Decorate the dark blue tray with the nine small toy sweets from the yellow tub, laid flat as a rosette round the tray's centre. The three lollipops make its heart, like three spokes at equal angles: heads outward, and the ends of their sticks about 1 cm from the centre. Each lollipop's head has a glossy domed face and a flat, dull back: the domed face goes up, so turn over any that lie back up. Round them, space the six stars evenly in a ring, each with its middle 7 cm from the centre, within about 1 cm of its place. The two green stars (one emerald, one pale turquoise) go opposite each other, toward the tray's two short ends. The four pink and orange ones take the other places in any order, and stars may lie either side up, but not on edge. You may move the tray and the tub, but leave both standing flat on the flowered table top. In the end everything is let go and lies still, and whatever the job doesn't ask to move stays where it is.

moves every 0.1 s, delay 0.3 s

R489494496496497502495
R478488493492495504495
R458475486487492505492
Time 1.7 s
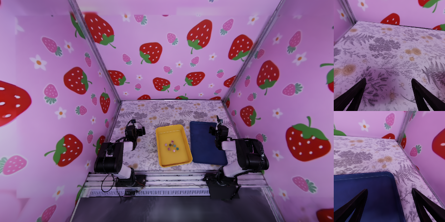C550 R609704376531545583595481475094 L438706375498551586600494506094

R441464483485490507492
R432468474480489507492
R434481464475491506492
R436497456470492504492
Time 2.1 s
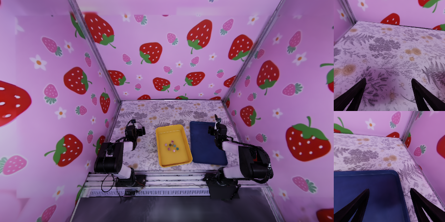C550 R600698374524551583597483483085 L438706375498551586600494506094

R438503452468492502492
R440505450469492501492
R441508450471492500492
R441512450472491498492
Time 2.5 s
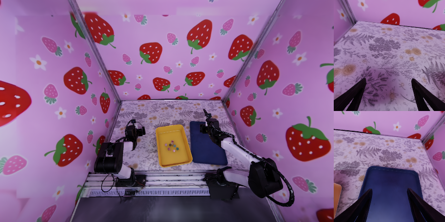C550 R573687368504565576599489504073 L438706375498551586600494506094

R440512450473490497492
R439508453476490497492
R438506454478491498492
R437505454480492497492
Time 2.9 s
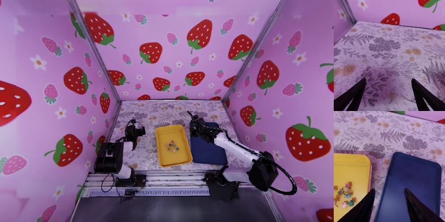C550 R550687355493582557597493522061 L438706375498551586600494506094

R437504455481492497492
R451503463485495496492
R465502470488497496492
R484501479492500496492
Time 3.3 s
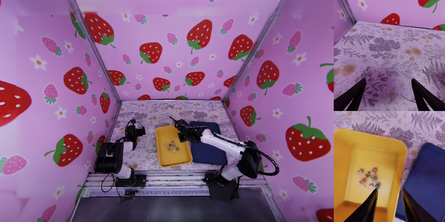C550 R525688343487591539593498537050 L438706375498551586600494506094

R492500485495501497492
R499500490496502497492
R502499493497502497495
R503499495498502497500
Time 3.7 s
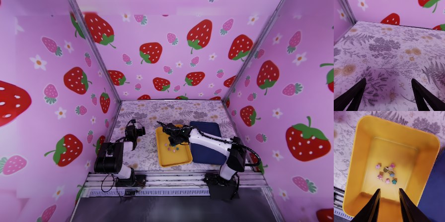C550 R512689335485595529590501543038 L438706375498551586600494506094

R503499496498501498500
R503499496
R502499496
R502499497
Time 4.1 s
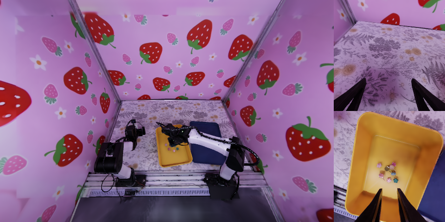C550 R511689334486595528591501542032 L438706375498551586600494506094

R501500498
R501501498
hold
hold
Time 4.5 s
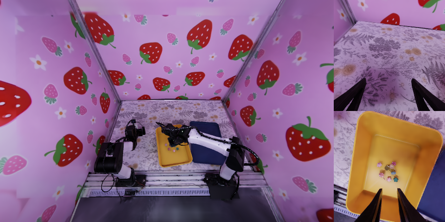C550 R511689333487595527591501542032 L438706375498551586600494506094

hold
hold
hold
R500504500500485499500
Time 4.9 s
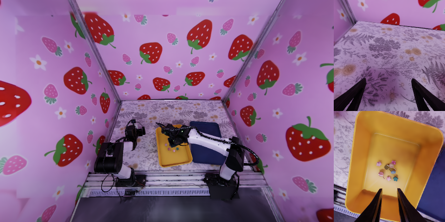C550 R512689333488596526591500541032 L438706375498551586600494506094

R500508498498470499500
R503517495497453497500
R505524494497441497500
R505525493498431497500
R502523492498425498500
R500528490499422498500
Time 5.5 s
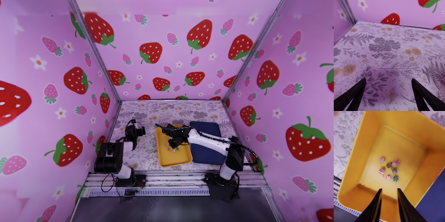C550 R512693331485597519577499564032 L438706375498551586600494506094

R502537487499422497500
R504537487499427496500
R505532489499433497500
R503521493499452499500
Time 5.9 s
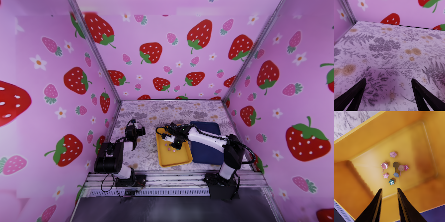C550 R514700329482598504520500598032 L438706375498551586600494506094

R502513495499469501500
R502505497499483502500
R501502498499490502500
R502502498498494502500
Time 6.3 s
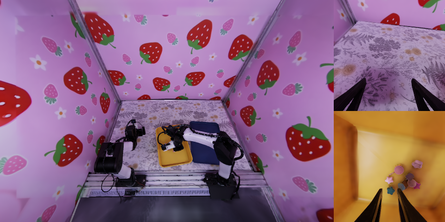C550 R515710327487599494463501593032 L438706375498551586600494506094

R502502498498496502500
R502502498498498501500
R503502498498498501500
R503502497
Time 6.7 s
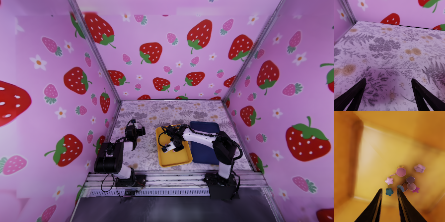C550 R515710327487599493454500589032 L438706375498551586600494506094

R503503497
R503502497
R502501498
hold
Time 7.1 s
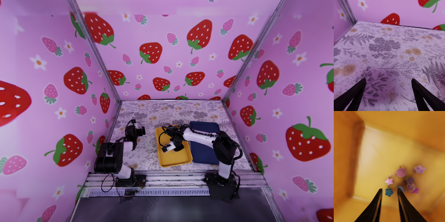C550 R515710327486599492453500588032 L438706375498551586600494506094

hold
hold
hold
hold
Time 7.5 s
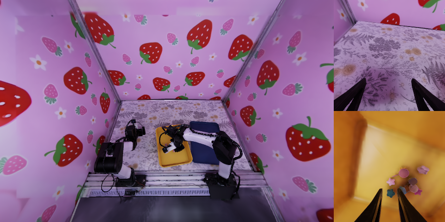C550 R516711326486599491452501588032 L438706375498551586600494506094

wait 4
R501505502500501500500
R501511502
R501511502
R499509501
R498507501
R498507501
R498510500
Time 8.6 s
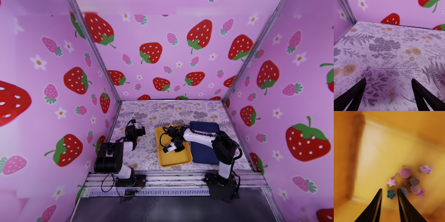C550 R517713327486599491453501588032 L438706375498551586600494506094

R498512499
R499515498
R499518497
R498519497
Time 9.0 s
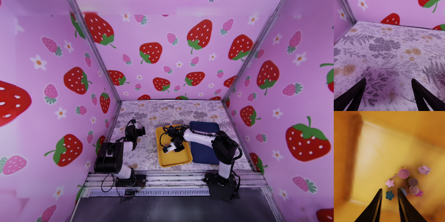C550 R516713327485599492453500588032 L438706375498551586600494506094

R498518497
R497516498
R498514498
R498512498
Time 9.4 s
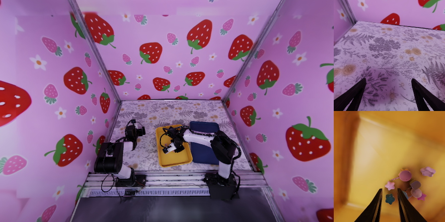C550 R516716327485599492453500588032 L438706375498551586600494506094

R499511497
R500510497
R500509497498501498500
R501509497498501498500
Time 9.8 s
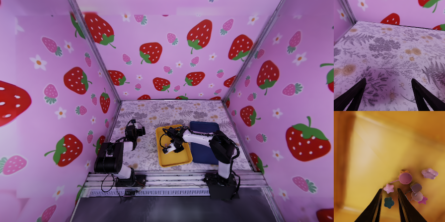C550 R515717327484598493453499588032 L438706375498551586600494506094

R501508497
R500506497
R500505497
R500505498
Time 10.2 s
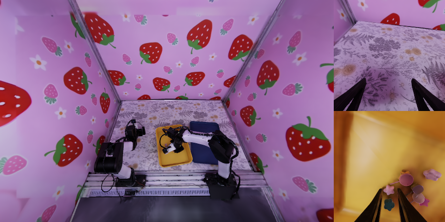C550 R515718327485599492453500588032 L438706375498551586600494506094

R500505498
R500505498
R500505498
R500505498
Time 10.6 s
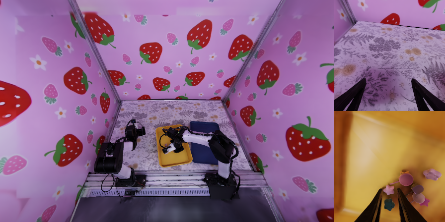C550 R515718327485599492454500589032 L438706375498551586600494506094

R500505498
R500505498
R500505498
R500503498
R499502498
R499502498499500499495
R499502498499500499495
R499502499499500499492
R500502499500499499492
R500502499500499499492
R500502499500499499492
R501502499500499499492
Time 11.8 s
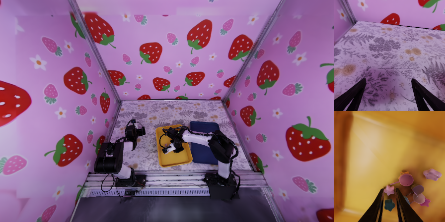C550 R515718327485598492455500589023 L438706375498551586600494506094

R501502499500499499495
R501502499500499499495
R501502499500499499506
R501502499
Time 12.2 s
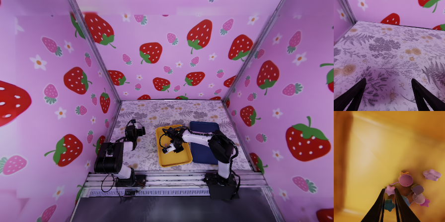C550 R515718327485598492455500589020 L438706375498551586600494506094

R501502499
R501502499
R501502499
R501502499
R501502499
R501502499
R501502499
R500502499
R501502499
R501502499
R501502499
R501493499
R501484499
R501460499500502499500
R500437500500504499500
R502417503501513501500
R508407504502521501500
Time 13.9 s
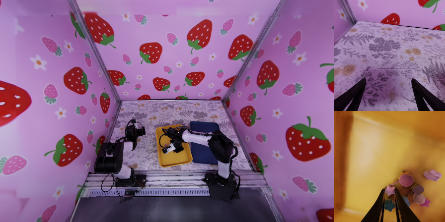C550 R515718327486599491454502589020 L438706375498551586600494506094

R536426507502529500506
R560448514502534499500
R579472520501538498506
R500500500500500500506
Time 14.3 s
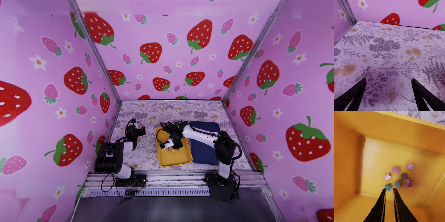C550 R513700328484598492464502593016 L438706375498551586600494506094

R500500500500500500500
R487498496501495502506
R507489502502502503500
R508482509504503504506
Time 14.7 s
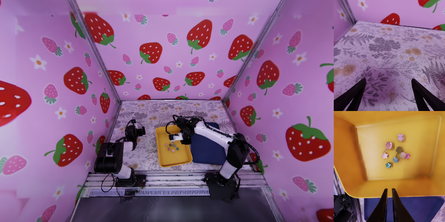C550 R526695331486599493488505599010 L438706375498551586600494506094

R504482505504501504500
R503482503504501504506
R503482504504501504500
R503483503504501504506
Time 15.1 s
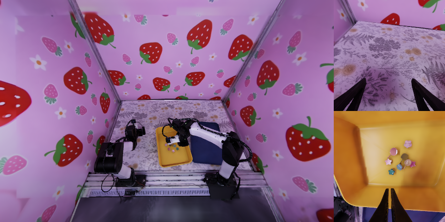C550 R524698330487599491485507599005 L438706375498551586600494506094

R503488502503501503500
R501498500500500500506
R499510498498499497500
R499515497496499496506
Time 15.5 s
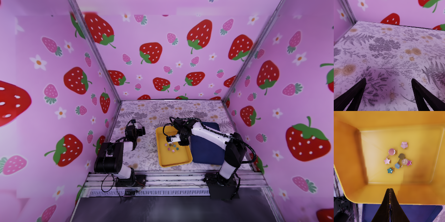C550 R524694331484598494486504599001 L438706375498551586600494506094

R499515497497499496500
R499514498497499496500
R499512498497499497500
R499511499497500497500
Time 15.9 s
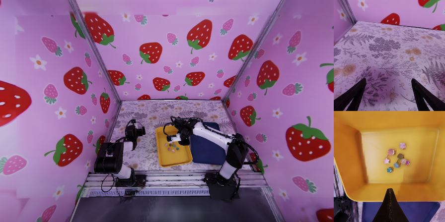C550 R524693331483598495486503599000 L438706375498551586600494506094

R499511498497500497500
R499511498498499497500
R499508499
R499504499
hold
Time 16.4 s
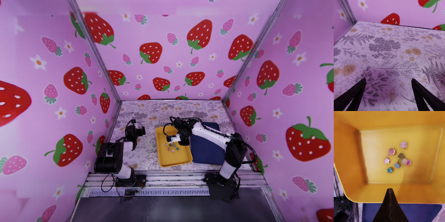C550 R524695331485599493486505599000 L438706375498551586600494506094

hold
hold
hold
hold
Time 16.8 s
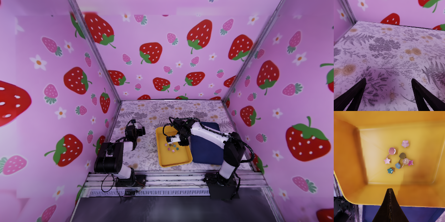C550 R524697331486599492486506599000 L438706375498551586600494506094

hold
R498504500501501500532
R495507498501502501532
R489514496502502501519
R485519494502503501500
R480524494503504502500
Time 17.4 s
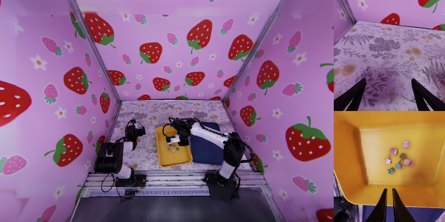C550 R524697330486599492486506599021 L438706375498551586600494506094

R477528494504505502500
R479525498504506503500
R481521501505506503500
R486514505504505504500
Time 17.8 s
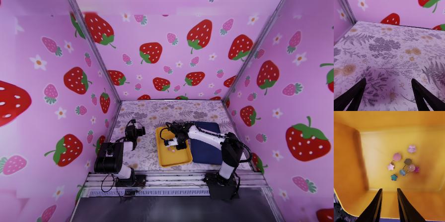C550 R520703326487599492486506599031 L438706375498551586600494506094

R490510506504504503500
R494506505503503503500
R496504504502502502500
R497502503
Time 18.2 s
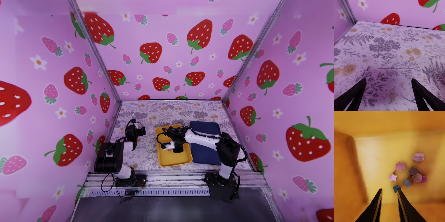C550 R516709325486599495489503599031 L438706375498551586600494506094

R498501503
R498501503
R498501503
R499501502
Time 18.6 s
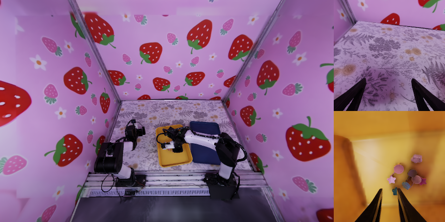C550 R515710325485599496490502600031 L438706375498551586600494506094

hold
hold
hold
hold
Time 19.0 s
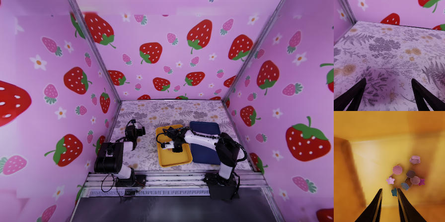C550 R514710326484599497491501600031 L438706375498551586600494506094

hold
R500505501
R500511501
R499512501
R499510501
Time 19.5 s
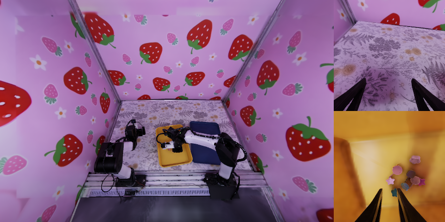C550 R514711326484599498491501600031 L438706375498551586600494506094

R498506502
R498503501
R498505501
R499508500
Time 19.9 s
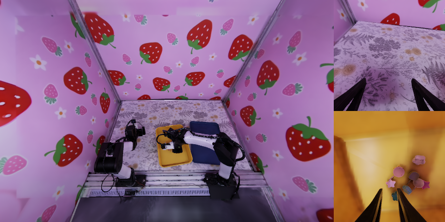C550 R515714326484599497491501600031 L438706375498551586600494506094

R499510500
R499511500
R498510500
R497510500
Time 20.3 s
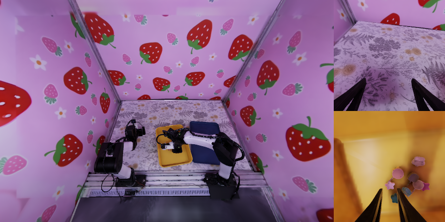C550 R514715326483599498491501600031 L438706375498551586600494506094

R497508500
R497507500
R498504499
R499503499
